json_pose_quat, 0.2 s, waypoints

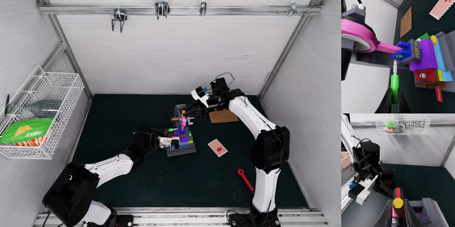R 381 -19 281, -18 97 -19, 98 18 -2, 16. L 357 64 166, 74 -58 -34, -47 -9 -88, 12. Camera -121 56 877, 64 -1 -77, -1 -100 1
{"right": {"position": [0.381, -0.019, 0.281], "rotation": [0.492, -0.500, -0.589, -0.403], "gripper": 0.016}, "left": {"position": [0.357, 0.064, 0.166], "rotation": [0.152, -0.485, 0.659, -0.555], "gripper": 0.012}}

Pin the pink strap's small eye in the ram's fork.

{"right": {"rotation": [0.492, -0.499, -0.589, -0.403], "gripper": 0.015}, "left": {"position": [0.357, 0.064, 0.159], "rotation": [0.149, -0.488, 0.664, -0.547], "gripper": 0.000}}
